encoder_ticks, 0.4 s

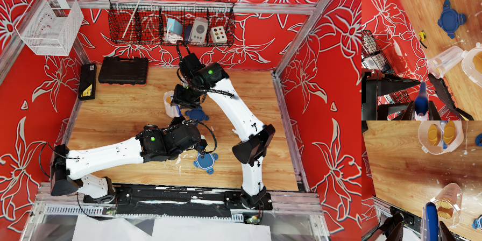R joints 39 117 131 -83 -20 42, 318 14 251, 7 49 -87, 1 -87 -49, 43. L joints -71 86 77 -40 -48 71, 245 -4 257, 85 -15 -50, -40 43 -81, 15. Camera -112 -10 908, 48 1 -88, 4 -100 1
2486,3381,3542,1102,1819,2525,43,1238,3022,2919,1595,1498,2851,15

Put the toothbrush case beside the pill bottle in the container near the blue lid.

2408,3242,3310,1162,1829,2319,38,1251,3071,3063,1376,1607,2635,0
